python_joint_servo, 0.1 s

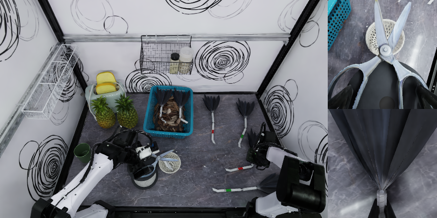R joints -19 87 38 -22 2 6, 272 -405 16, 29 -14 -95, -42 -91 1, 9. L joints -25 66 50 -49 22 42, 211 141 147, 18 -50 -85, -94 -33 0, 93. Camera -123 60 929, 63 0 -78, -1 -100 0
right.servo_j([-0.336, 1.516, 0.660, -0.386, 0.030, 0.107])
right.gripper.move(0.009)
left.servo_j([-0.437, 1.154, 0.865, -0.861, 0.387, 0.725])
left.gripper.move(0.093)

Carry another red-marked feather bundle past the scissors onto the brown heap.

right.servo_j([-0.345, 1.487, 0.811, -0.529, -0.014, 0.111])
right.gripper.move(0.000)
left.gripper.move(0.094)
